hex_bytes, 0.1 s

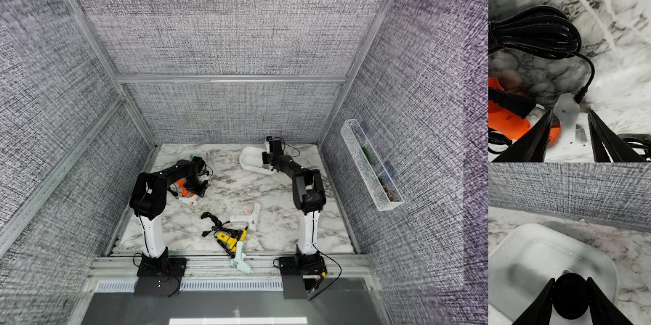R 141 784 689, -14 66 74, 98 -1 20, 41. L -257 871 480, -1 100 -2, 90 0 -44, 52. Camera 887, 0 78 63, 100 0 0

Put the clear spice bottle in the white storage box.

7F9802800800800800FFF7FE7FC80C81A7DF80168D
